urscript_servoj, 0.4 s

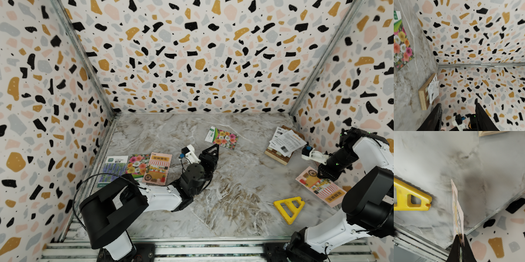R joints -33 99 80 -72 -1 -74, 260 -469 126, -1 2 -100, 66 -75 -2, 4. L joints -53 99 40 59 -23 -90, 335 -27 211, 87 -50 0, 0 0 100, 40. Camera -55 61 795, 64 -2 -77, -1 -100 1
servoj([-0.5795, 1.7294, 1.3978, -1.2603, -0.0118, -1.2920]) # right
rq_move(245) # right
servoj([-0.9240, 1.7354, 0.6942, 1.0318, -0.3989, -1.5650]) # left
rq_move(149) # left

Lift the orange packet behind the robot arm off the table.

servoj([-0.5328, 1.5888, 1.4272, -1.1288, -0.0734, -1.2277]) # right
rq_move(255) # right
rq_move(147) # left
